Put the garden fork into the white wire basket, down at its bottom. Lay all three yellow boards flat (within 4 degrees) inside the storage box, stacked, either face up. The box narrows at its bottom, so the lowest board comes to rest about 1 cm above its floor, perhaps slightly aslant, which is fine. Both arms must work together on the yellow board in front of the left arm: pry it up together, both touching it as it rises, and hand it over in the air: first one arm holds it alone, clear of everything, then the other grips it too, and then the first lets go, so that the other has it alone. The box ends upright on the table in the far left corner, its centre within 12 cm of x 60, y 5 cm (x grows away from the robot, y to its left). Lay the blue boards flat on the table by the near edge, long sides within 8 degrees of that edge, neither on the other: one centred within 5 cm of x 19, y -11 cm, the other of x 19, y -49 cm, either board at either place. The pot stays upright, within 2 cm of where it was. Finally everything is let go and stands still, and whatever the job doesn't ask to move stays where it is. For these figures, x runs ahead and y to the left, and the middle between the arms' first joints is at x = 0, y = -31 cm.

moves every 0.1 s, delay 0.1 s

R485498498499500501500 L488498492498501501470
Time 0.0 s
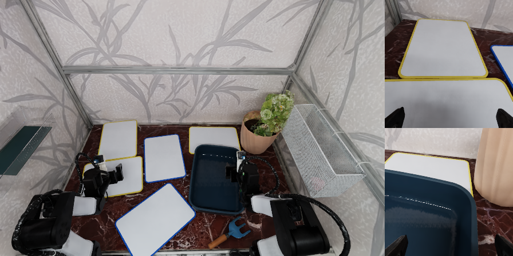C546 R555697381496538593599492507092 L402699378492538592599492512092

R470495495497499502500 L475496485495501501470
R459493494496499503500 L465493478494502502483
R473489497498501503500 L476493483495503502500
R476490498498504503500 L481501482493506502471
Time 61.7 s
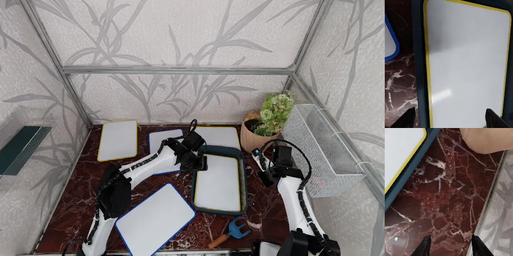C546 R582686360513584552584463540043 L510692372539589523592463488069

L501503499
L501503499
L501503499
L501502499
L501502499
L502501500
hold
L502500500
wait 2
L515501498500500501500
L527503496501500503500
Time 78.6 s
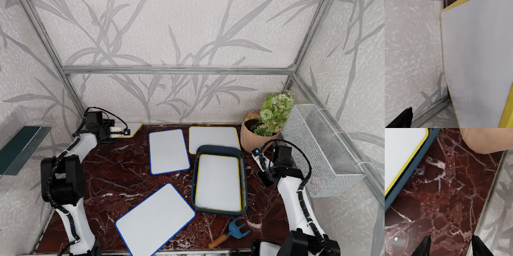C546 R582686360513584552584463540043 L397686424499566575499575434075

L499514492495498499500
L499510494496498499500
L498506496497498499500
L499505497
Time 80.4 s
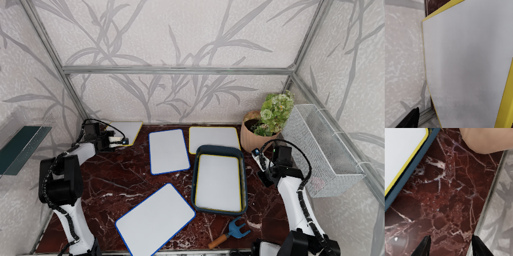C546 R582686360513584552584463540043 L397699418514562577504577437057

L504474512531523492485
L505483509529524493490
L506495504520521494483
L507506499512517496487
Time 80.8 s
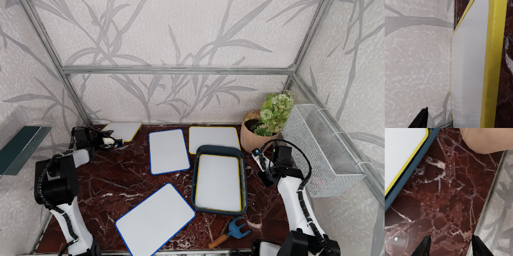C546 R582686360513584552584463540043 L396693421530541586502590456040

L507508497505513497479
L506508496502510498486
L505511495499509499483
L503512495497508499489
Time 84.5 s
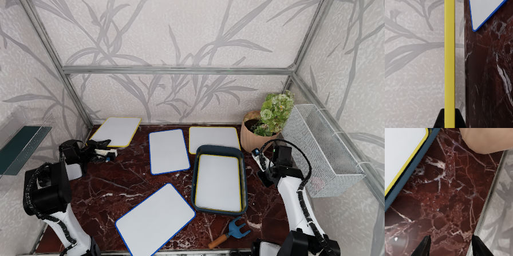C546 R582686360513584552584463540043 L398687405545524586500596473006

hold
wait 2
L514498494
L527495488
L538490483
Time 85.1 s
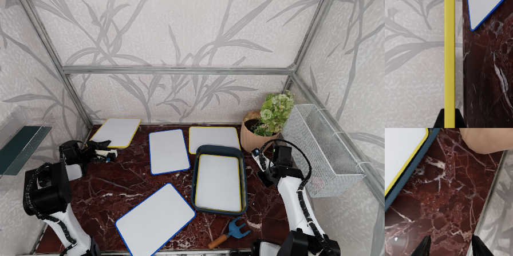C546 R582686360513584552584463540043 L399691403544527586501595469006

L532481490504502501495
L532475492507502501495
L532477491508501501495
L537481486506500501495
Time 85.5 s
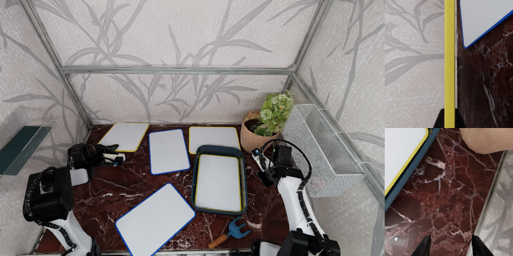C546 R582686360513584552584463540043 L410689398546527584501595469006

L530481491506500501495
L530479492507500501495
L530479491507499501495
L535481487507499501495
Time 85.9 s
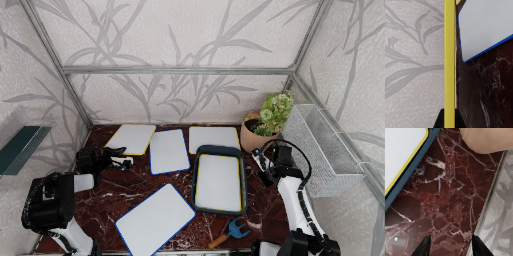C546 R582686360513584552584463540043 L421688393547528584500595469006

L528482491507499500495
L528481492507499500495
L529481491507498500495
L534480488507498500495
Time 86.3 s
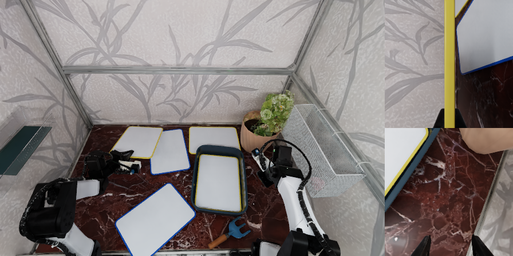C546 R582686360513584552584463540043 L430688389548528583499595469006

L528480492507499500495
L527480492508499499495
L528481491507497499495
L534482487507497499495
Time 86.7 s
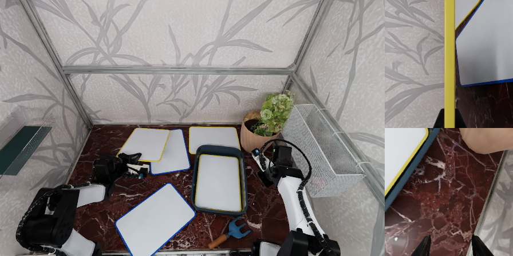C546 R582686360513584552584463540043 L441687384548528583498595469006

L528480491507499499495
L526479492508498498495
L526480492508496498495
L533481488507496498495
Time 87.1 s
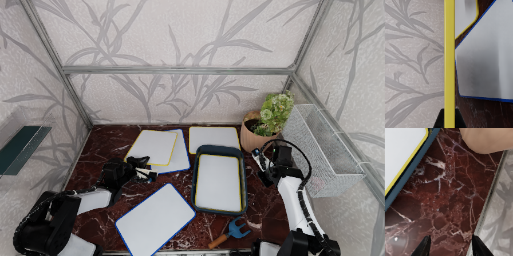C546 R582686360513584552584463540043 L452687379549528583497595470006

L528480491507498497495
L525478493508497497495
L525479493508496497495
L533479489508496497495
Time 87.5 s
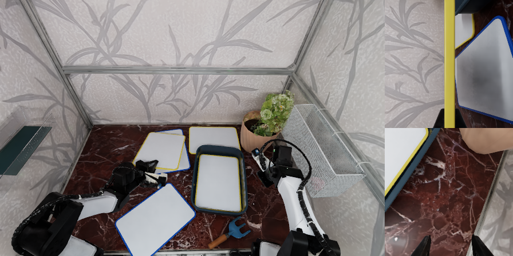C546 R582686360513584552584463540043 L462686375551528581495595470006

L527479491507497496495
L526479492507496495495
L527478493507495495495
L534478491507495495495
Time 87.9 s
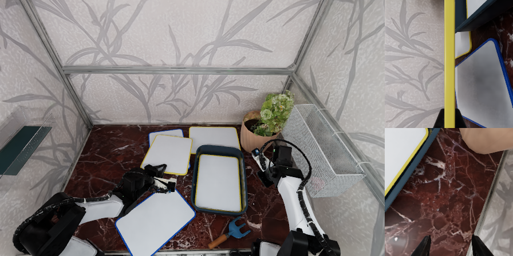C546 R582686360513584552584463540043 L472686369550528582494596471006

L529478495507497495495
L529478497507497494495
L531478498507495494495
L538479494506496495495
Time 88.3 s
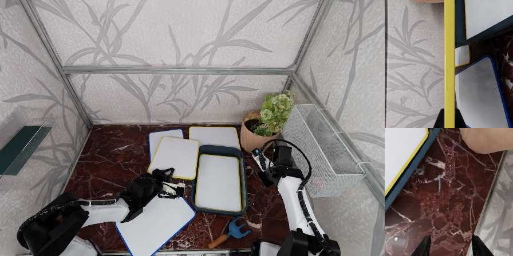C546 R582686360513584552584463540043 L481686364551527582493596473006

L533478495506497494495
L533481493505498494495
L533484493504496495495
L539484491504496495495
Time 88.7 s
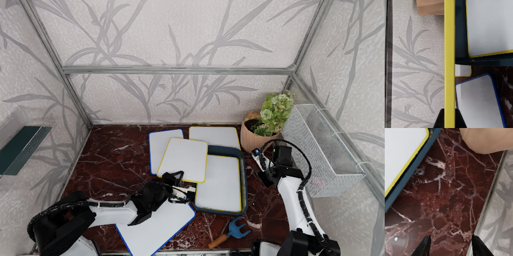C546 R582686360513584552584463540043 L492684359553525581493597475006

L531483494504497495495
L530485493504496495495
L532488492503496496495
L539489490503495496495
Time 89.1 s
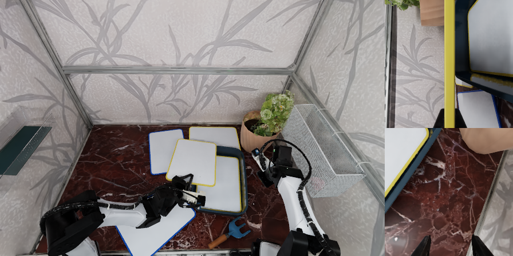C546 R582686360513584552584463540043 L502683355554523581494597476006

L532489491503497496495
L531490490503497496495
L531492491502496497495
L536492490502496497495
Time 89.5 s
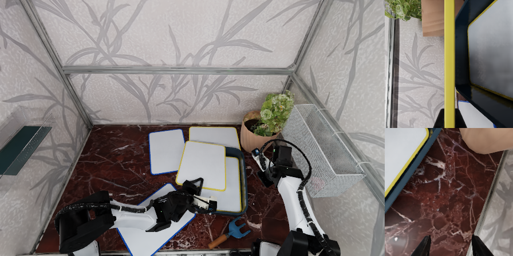C546 R582686360513584552584463540043 L514683351554521582495597478006

L531492490502497497495
L526494490502497497495
L521496494502496497495
L521496495502496497495
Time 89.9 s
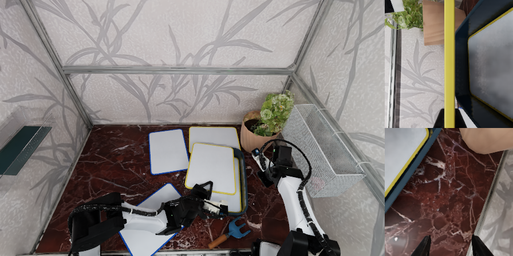C546 R582686360513584552584463540043 L523683347555521581495598479006

L519495496501496497495
L517494495501497497495
L515493496501497497495
L513495497501497497495
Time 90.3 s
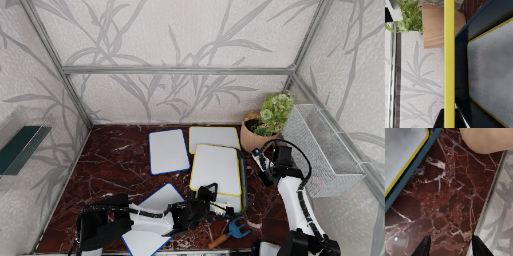C546 R582686360513584552584463540043 L527683345554520582496598479006

L512496497501498498495
L513497496501498498495
L513496496501498498495
L511495497502498497495
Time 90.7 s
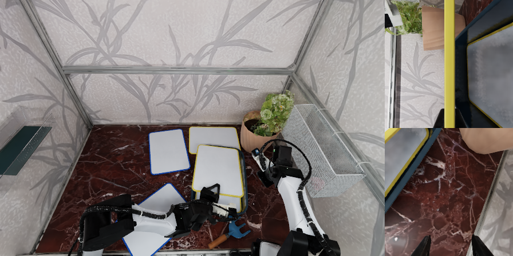C546 R582686360513584552584463540043 L529684344554520582495598479006

L508494498502498497495
L506494500501497497495
L506493500502497497495
L506493500502498497495
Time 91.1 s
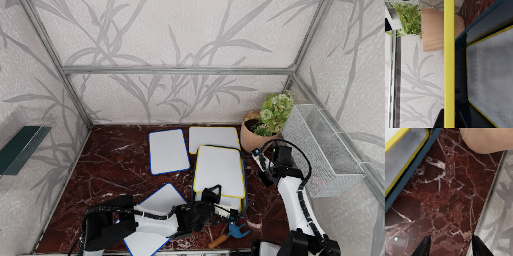C546 R582686360513584552584463540043 L530684344554520582495598479006

L506494500501498497495
L505494499501499497495
L503493500501499497495
L501495500
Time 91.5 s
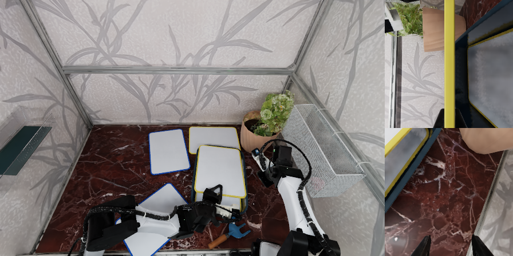C546 R582686360513584552584463540043 L531683344553519583496598480006

L501497501
hold
hold
hold
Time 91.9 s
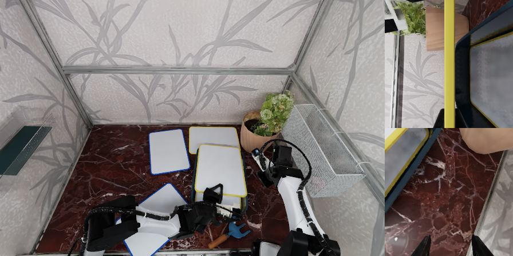C546 R582686360513584552584463540043 L532682344553518583498598480006

hold
L502512501497500501495
L504524503495500501495
L504533504494500501495
L503538504495500502495
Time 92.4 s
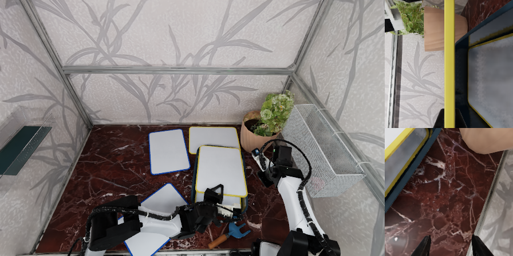C546 R582686360513584552584463540043 L533687344552520583498597477006

L502534503496501501507
L501527504497501500500
L500514505495501499514
L498514505492501502508
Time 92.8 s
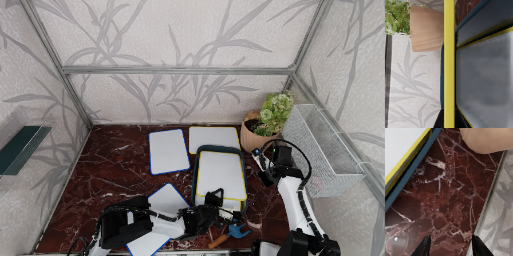C546 R582686360513584552584463540043 L534693345552521583500597475010

L497513504489501505516
L496512504487501506509
L495510504486502507519
L493507504486502507513
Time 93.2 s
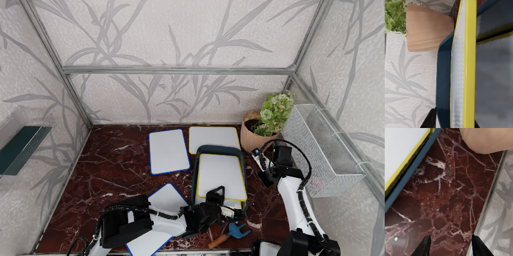C546 R582686360513584552584463540043 L535694346552526581500595469028

L492505504486502506519
L492503503486501506512
L491505503481501506513
L491508502476501506507
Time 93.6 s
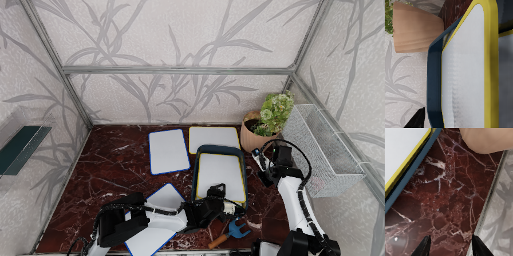C546 R582686360513584552584463540043 L536695346553538576497590457052

L490511501472501506511
L488514499470501507507
L486517494468501508511
L485519490467501508507
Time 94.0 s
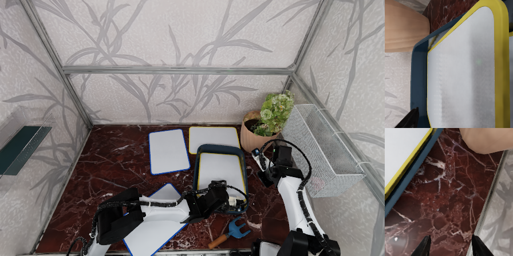C546 R582686360513584552584463540043 L537696349553555565496578438065

L483519484467502509505
L482522478466502510500
L481524473469502511500
L480524470472502511500
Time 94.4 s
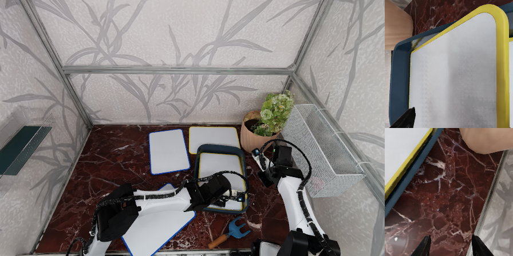C546 R582686360513584552584463540043 L538694347553569550495561421069

L479524471477502511500
L479520474480501511500
L480510478485501509500
L483499482489500508500
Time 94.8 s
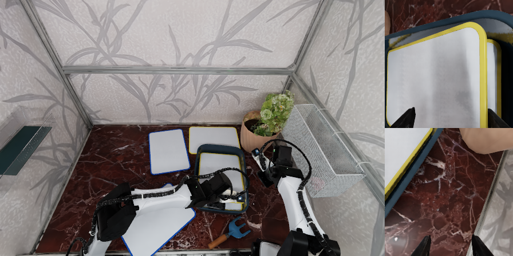C546 R582686360513584552584463540043 L536696342551577538493548413069

L483489483494500507500
L483477484498500506500
L483482485498501506500
L482489486497501506500
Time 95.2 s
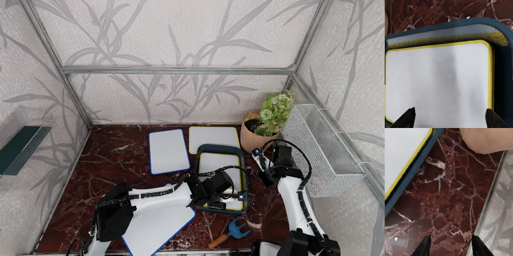C546 R582686360513584552584463540043 L536692340551578537493547412069

L482497490497500506500
L480504492496500508500
L481504492496500508500
L482504491496500507500
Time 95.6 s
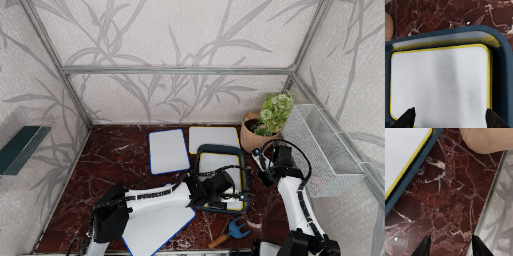C546 R582686360513584552584463540043 L536689339551578537492547412069

L484502492497500506500
L488501494497500504500
L491504495498501504500
L494508496498501503500
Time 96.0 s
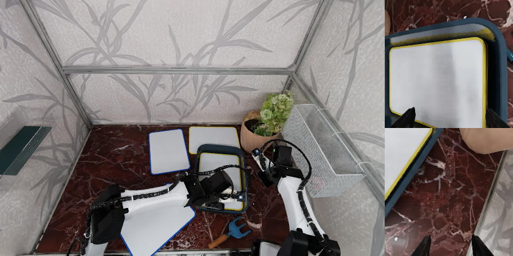C546 R582686360513584552584463540043 L533688338549580536492546411069

L496509498498501503500
L498507499
L499506499
L500505499
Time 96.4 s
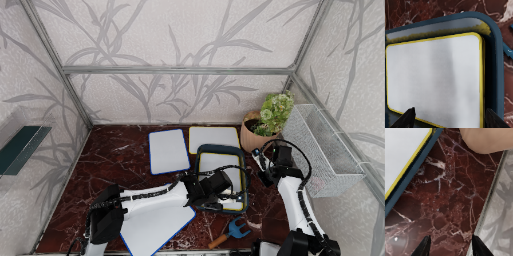C546 R582686360513584552584463540043 L532689338547581535491544411069

L500504500
L500504500
L501503500
L501502500
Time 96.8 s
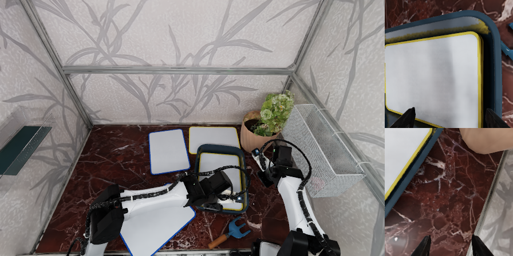C546 R582686360513584552584463540043 L532689337547581535490544411069

L501502501
L501501501
L502501501
L502501500
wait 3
L501508495496498506490
L502514489492496513490
L501519484488495519484
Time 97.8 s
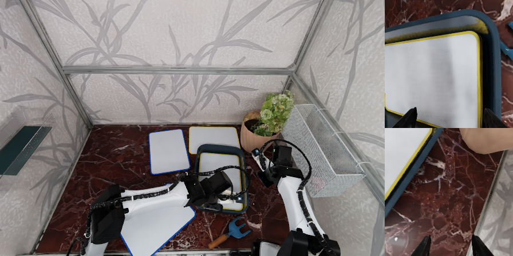C546 R582686360513584552584463540043 L533690337544583533489542410060

L497522479486493522489
L488523477484492525483
L483523477483491527489
L480521480486493523493
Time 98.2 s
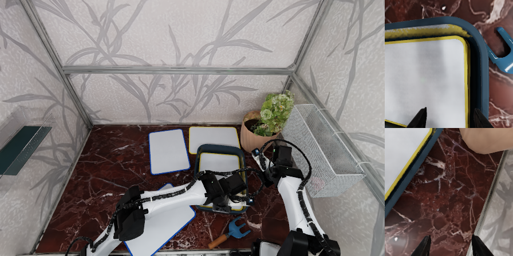C546 R582686360513584552584463540043 L539695333529593524487529405040

L477521481489494519500
L474522484492496514500
L482520488495497509500
L486527491496497507500
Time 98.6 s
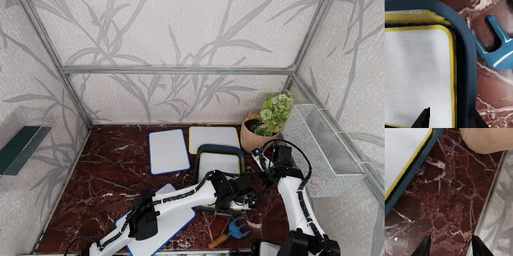C546 R582686360513584552584463540043 L537699331519596519487522403039

L486536491496498507500
L487540491496498508493
L486544491496498509493
L486544492495498511484
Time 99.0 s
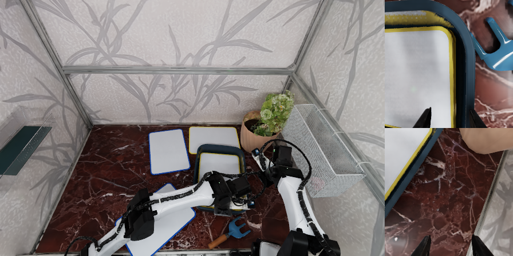C546 R582686360513584552584463540043 L536699330522595520488523403032

L487543494496498511488
L487543495496498511493
L487542496497498511500
L487542497496497511500
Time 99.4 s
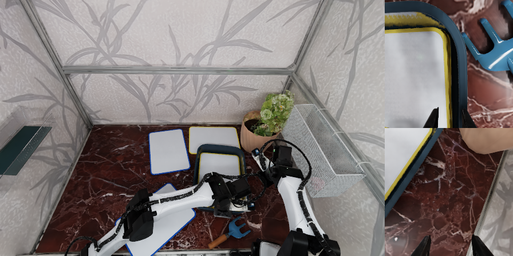C546 R582686360513584552584463540043 L537700329522596519487522403020

L487542497496497511500
L487542497496497511489
L487542496497498511489
L487541497497498511494
L486539497497498511500
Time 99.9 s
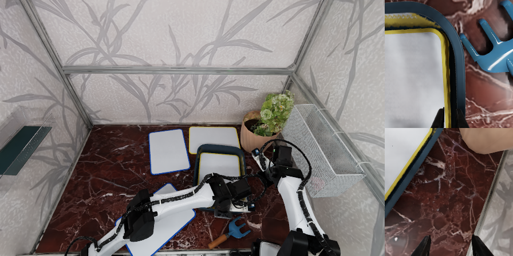C546 R582686360513584552584463540043 L537700329522596518487522403009

L486539497497498511500
L486539497497498511500
L486539497497498511491
L487539497497498511491
L486536497497498510500
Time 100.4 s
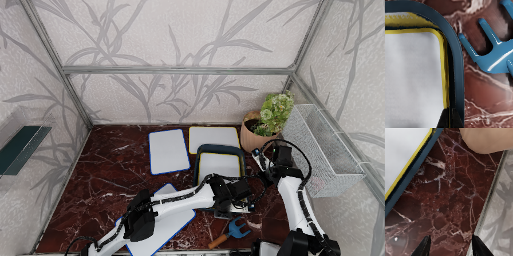C546 R582686360513584552584463540043 L536706330519596519487522403000

L489516495497498506500
L492501493497499503500
L496495493497499501500
L496493493498499501500
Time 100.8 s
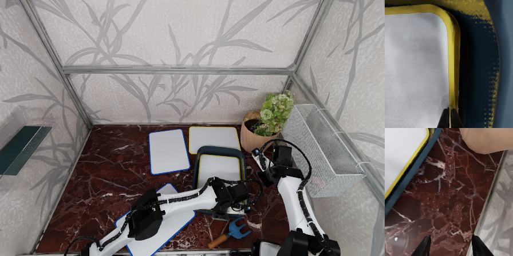C546 R582686360513584552584463540043 L534712330514597518488520403000

L497491494499500501500
L499482496503500500500
L501475497506500499500
L502467499509500497500
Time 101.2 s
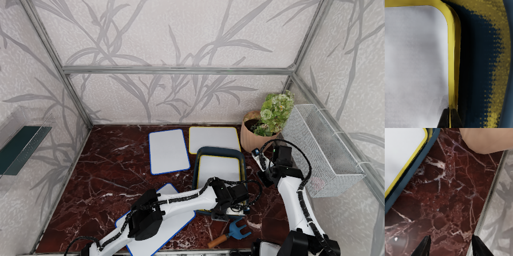C546 R582686360513584552584463540043 L532712329511598518488519403000

L503460501511500496500
L504461503509500495500
L505464505507500494500
L506468507506500494500
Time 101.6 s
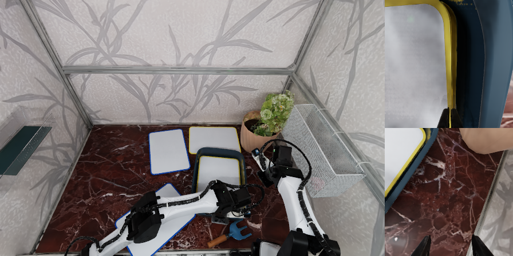C546 R582686360513584552584463540043 L532709327509597521487522403000

L507471508506500493500
L507471508505500493500
L508472508505500493500
L507474508505500493500
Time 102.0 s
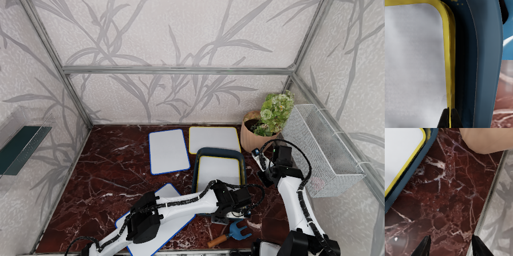C546 R582686360513584552584463540043 L532708327509597521487522403000

L506480507505500495500
L504490505503500497500
L503500504
L502505502
